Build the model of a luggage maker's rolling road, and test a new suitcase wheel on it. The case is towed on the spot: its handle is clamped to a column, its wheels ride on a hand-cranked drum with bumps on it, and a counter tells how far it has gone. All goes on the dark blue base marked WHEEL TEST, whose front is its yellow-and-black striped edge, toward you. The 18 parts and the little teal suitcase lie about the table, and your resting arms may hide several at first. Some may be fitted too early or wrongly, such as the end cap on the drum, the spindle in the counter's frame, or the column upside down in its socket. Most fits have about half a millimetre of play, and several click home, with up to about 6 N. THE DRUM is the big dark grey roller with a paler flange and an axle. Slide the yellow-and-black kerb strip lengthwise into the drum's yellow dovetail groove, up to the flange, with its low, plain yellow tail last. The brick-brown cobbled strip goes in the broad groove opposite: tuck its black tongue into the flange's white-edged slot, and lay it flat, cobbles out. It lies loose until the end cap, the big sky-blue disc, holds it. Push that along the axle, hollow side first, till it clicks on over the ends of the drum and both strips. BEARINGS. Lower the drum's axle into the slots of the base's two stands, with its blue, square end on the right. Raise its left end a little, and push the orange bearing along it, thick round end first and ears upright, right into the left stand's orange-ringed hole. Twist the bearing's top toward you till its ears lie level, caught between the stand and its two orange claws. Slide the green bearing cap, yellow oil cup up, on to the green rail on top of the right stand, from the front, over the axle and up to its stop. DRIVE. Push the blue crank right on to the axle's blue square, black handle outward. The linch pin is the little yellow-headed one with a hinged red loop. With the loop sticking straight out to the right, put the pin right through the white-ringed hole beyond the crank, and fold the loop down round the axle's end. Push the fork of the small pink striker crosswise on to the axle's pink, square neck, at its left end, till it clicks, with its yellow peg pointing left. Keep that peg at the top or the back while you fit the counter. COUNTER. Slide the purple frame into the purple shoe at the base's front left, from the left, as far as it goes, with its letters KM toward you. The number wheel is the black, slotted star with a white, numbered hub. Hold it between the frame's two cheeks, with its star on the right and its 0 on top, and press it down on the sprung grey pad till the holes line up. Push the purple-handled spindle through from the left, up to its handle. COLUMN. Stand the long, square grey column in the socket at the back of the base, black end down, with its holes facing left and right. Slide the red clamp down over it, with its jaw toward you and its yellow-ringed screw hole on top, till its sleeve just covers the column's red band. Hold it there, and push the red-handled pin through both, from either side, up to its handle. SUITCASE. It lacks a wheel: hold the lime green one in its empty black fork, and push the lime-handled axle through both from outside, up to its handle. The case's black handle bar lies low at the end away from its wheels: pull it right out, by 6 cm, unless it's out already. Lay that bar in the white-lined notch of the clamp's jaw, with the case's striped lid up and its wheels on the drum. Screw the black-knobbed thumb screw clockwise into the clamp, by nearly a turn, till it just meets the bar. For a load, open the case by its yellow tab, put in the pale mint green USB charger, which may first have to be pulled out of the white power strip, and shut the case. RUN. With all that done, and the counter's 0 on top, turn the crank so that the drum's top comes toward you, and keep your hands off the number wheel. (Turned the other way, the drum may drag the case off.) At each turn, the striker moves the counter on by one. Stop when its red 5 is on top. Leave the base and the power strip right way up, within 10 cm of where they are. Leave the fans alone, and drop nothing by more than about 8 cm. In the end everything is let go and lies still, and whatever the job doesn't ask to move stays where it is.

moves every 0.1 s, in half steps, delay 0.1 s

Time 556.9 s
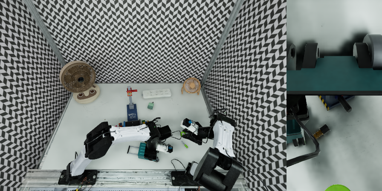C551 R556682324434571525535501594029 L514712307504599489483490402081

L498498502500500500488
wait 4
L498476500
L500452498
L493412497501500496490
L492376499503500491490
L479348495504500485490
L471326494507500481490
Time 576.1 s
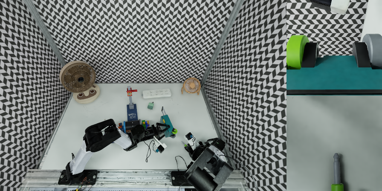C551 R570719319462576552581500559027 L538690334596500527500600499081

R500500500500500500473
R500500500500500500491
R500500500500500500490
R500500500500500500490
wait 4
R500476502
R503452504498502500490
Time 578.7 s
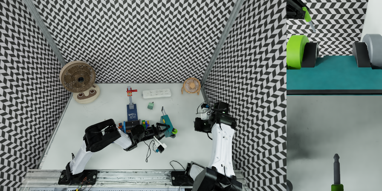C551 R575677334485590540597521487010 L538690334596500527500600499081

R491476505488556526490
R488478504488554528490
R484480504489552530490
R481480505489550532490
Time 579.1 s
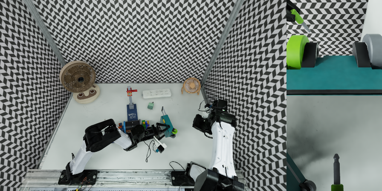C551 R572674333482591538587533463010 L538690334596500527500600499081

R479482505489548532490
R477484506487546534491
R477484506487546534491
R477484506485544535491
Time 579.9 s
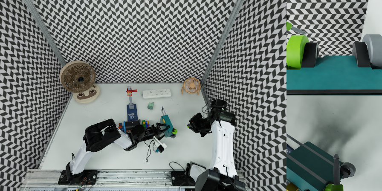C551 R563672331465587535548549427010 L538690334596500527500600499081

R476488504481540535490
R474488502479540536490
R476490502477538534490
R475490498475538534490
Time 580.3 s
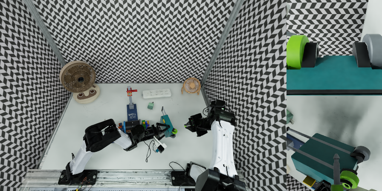C551 R559670330455583535525549416010 L538690334596500527500600499081

R475492498473538535490
R473492496471536537490
R473494496469536537490
R475494494467536535490
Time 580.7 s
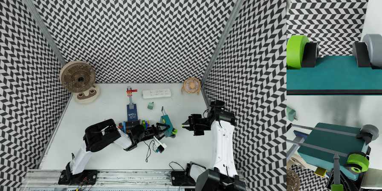C551 R555668330447578534502542409010 L538690334596500527500600499081

R475496494465534536490
R477496494463534536490
R477496494465532534490
R479496493465530534490
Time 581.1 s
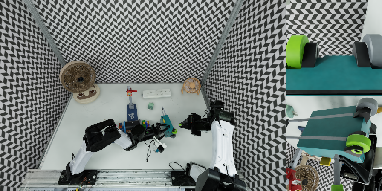C551 R551666329439572533482528406010 L538690334596500527500600499081

R481496495466526530490
R483496495470524527490
R487502496471522523490
R487504496475518520490
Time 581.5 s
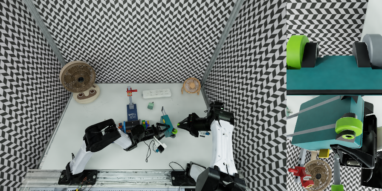C551 R548665328432566532467512406010 L538690334596500527500600499081

R491512497480514513490
R495518497485508508490
R498522498490506504490
R500520502494504501491
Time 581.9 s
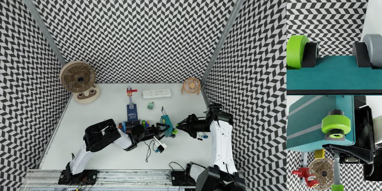C551 R546666327429564530462501408010 L538690334596500527500600499081

R503514504
R503508506
R503506506
R503506504
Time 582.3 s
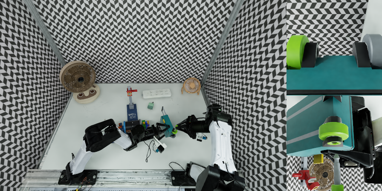C551 R546668327429564530461500408010 L538690334596500527500600499081

R503506504
R502506502
R502504502
R502504502
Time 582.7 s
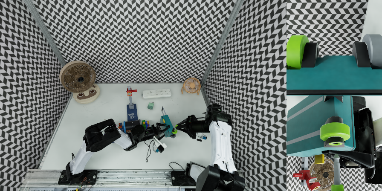C551 R546668328429564530461500408010 L538690334596500527500600499081

R502504500
R502504500
R502502500
hold
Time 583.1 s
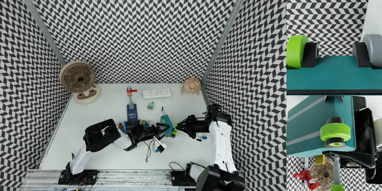C551 R546668328429564530460499408010 L538690334596500527500600499081

hold
R502504500
R502506500
R504508499498498498490
R506510499
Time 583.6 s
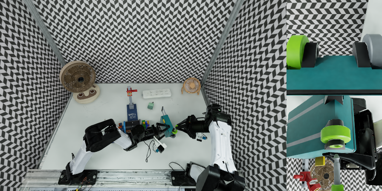C551 R546668328430564530460499408010 L538690334596500527500600499081

R504512499
R504512499498498498490
R504510499
R504506501
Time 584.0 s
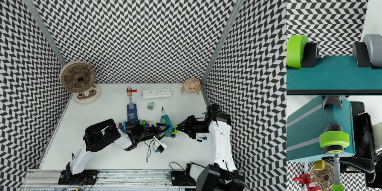C551 R546670328430565529460498408010 L538690334596500527500600499081

R504506501
R502504502
R502504500
hold
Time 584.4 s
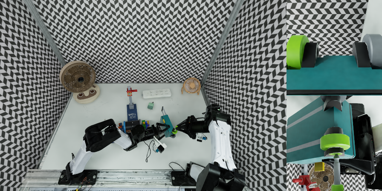C551 R546670328430565528461498408010 L538690334596500527500600499081

hold
hold
hold
R500502502
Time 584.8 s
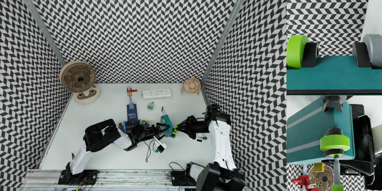C551 R546670328430565528462499408010 L538690334596500527500600499081

R500504502
R500506502498500502490
R500506502
R500506502501498504490
R500506500
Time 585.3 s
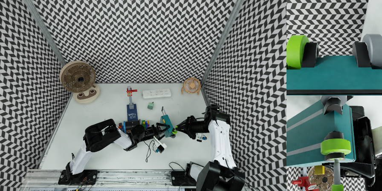C551 R547671328429565527462498408010 L539690334596500527500600499081

R500506500
R500506500
R500506502
R500508502
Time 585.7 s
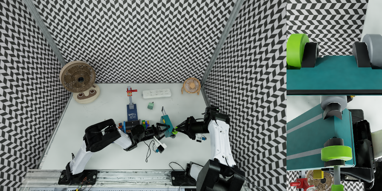C551 R547673328429565526463497407010 L539690334596500527500600499081

R500508502
R498508502
R498504502
hold
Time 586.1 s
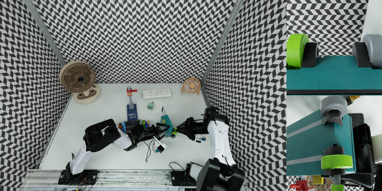C551 R547675327429565526463498407010 L539690334596500527500600499081

hold
R500496502
R500496502
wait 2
R500500500 L500494500502500498490
R500504500498502500490 L500488500
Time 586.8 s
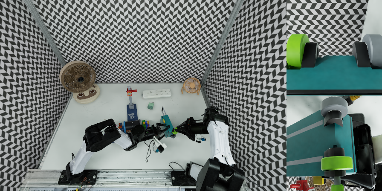C551 R547675328429565527463498407010 L539690334596500527500600499081

R500506500 L502482502503500495490
R500508498 L502476502503500493490
R502508498 L502470502505500491490
R502510498498500498491 L502466502505500491490
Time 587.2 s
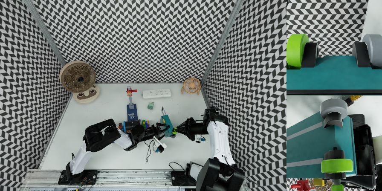C551 R547676328428564527462497407010 L538690334596500527500600499081

R501510496 L502462502504500489490
R501512496 L504456501506500487490
R501514494493500497490 L504450501508500487490
R503516493493500497490 L504444501508500485490
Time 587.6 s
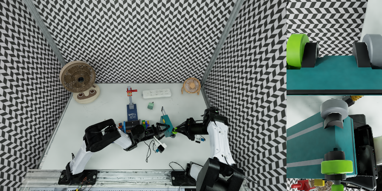C551 R547676328428564528462498407010 L538690335596500528500600499081

R503518491493500497490 L505438503509500482490
R503518491491500497490 L505434503509500480490
R503518491491500495490 L505430503509500480490
R502518490491498495490 L505424503511500478490
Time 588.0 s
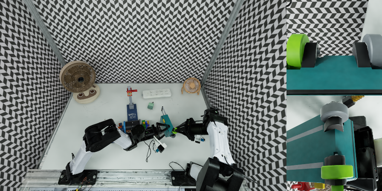C551 R547677328428564528462498407010 L538690335596500528500600499081

R504520489489498496490 L505418503512502476490
R504522489489498494490 L505410503512502474490
R504520487489500494490 L504410501512502474490
R504520487489500494490 L506402499514502472490
R506522487489498494490 L506396499515502469490
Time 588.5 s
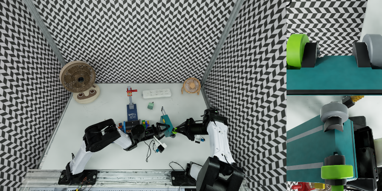C551 R547677328428563527462497408010 L538690335596501528499600499081

R506524485489498492490 L506390501515502467490
R506526485487498492490 L504384501517502467490
R506526485487498492490 L504382501517502465490
R506526485487500492490 L504376501517502465490
R505526483487498492490 L504370501518502463490
R505528483487498492490 L504364499520502460490
R505528483487498492490 L504356499520502458490
R505528483485498492490 L504356499520502458490
R507530481484498490490 L504350501522502456490
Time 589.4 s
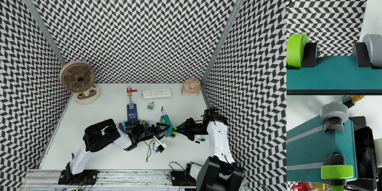C551 R547677328428563527462497408010 L538690335596501528499600499081

R507530481484498490490 L504350499522502456490
R507528481484498490490 L504350501522502456490
R507528481484498490490 L504350499522502456490
R507528481484498490490 L504350501522502456490
R507528481484498490490 L504350501522502456490
R507528481484498490490 L504350501522502456490
R500500500500500500490 L500500500500500500490
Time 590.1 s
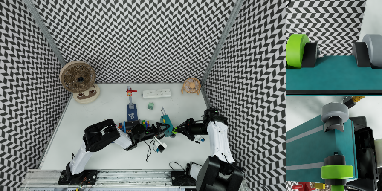C551 R547677329428563528462497408010 L539690335596502528498600498081

R500500500 L500500500
R499502496
R501504496
R501506494 L499498496
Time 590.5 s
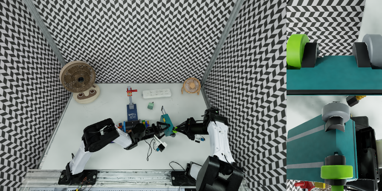C551 R547677329427562530461498408010 L539690336596503529497600498081

R501506494 L499498496
R501506494495498497514 L499502496502500498490
R501504494495498497514 L499506496500500500490
R515494490495500497512 L499508496
R530484483495500497500 L497534494497502509490
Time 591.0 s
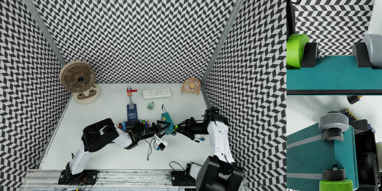C551 R547676329427561530461498408023 L539686336596499529501600500081

R539480480500490488540 L497534492497502509490
R541480479505478481540 L495540495496500511490
R526486482514464475540 L493564493493500517490
R514496486518458473530 L493598493486500526490
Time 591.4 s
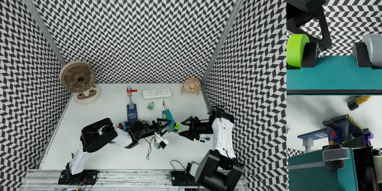C551 R553674328429565528464500407067 L540677336595488528511599505081

R510504488520454473520 L495610493485500531490
R511506494520454473505 L495608495485500531490
R512506500522452470500 L497598496486500528490
R512504502522452470500 L498576498489500522490
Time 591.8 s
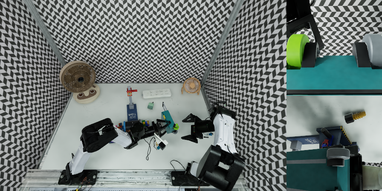C551 R555675328433572520483512402092 L539682336596493529506600502081

R512504502522450472500 L500544498494500513490
R515504504520450473500 L500514498
R515506504520450473500
R515504504520450473500 L500494500
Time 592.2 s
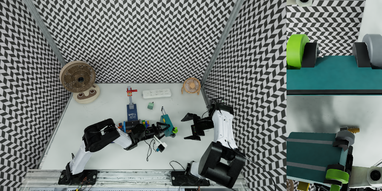C551 R557677328439578513508522403092 L539690335596503528498600498081

R517504505520450475500 L500494502
R517504507520448475500 L500494502
R518504509518448475500 L500494502
R518502509518448475500 L500494502
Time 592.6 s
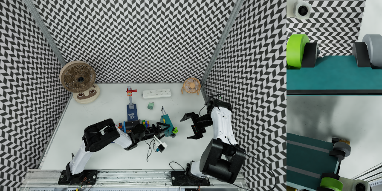C551 R559679329446584507532528410092 L539690335596503528498600498081

R520502511518448475500 L500494502
R520502511517446477500 L500494502
R520502513517446477500 L500494502
R518500513515446477500 L500494502
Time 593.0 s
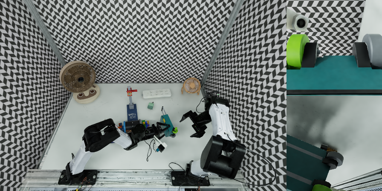C551 R561680331455589501556529422092 L539690335596503528498600498081

R518500513515444477500 L500494502
R519498515515444477500 L500494502
R521500515513444480500 L500494502
R521500515513444480500 L500494502
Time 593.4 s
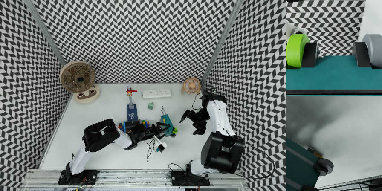C551 R564681333464593497576527441092 L539690335596503528498600498081

R519498517511444480500 L500494502
R519496519511444480500 L500494500
R520496521511444480500 L500496500
R519496519509444480500 L500496500
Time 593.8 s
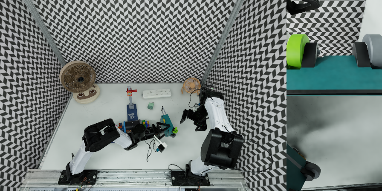C551 R566681336473596493590522464092 L539690335596502528498600498081

R518496522509444480500 L500474500
R518494524507442481500 L500454500
R518494522507446481500 L502424502
R515494520505452483500 L505398503
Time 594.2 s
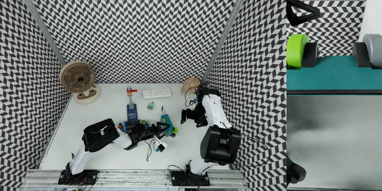C551 R568682338483598491598516489092 L539689335596503528498600498081

R513494518504458485500 L507392505
R510494515504470489500 L507426503
R508494513503474491500 L504450501497500507490
R508494513503478491500 L502470500494500511490
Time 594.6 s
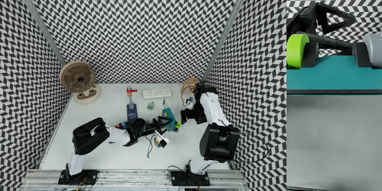C551 R570682340491599490599510506092 L540673336596498528502600500081

R506492515503478491500 L502466498493502509490
R504492514503480493500 L502452498495502505490
R504492512503482493500 L502450498
R502492512503486495500 L502456498
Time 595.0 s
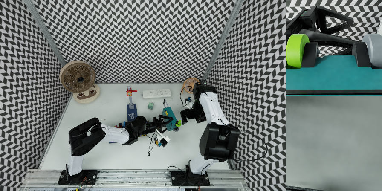C551 R570682341494599490599507515092 L540671336596503528498600498081

R502492512503486495500 L502460498
R502492512503488495500 L499462496
R502494512501488496500 L499460496
R502494514501488496500 L499456496496500499490
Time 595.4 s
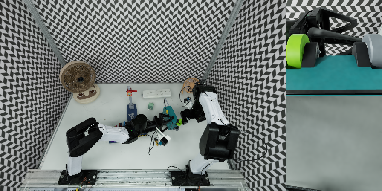C551 R571682341496599490598506519092 L540668337596504528497600497081

R500494512501490496500 L499458496
R500492510502492498500 L499464496
R499492508504494497500 L499468496
R499492508 L499472496
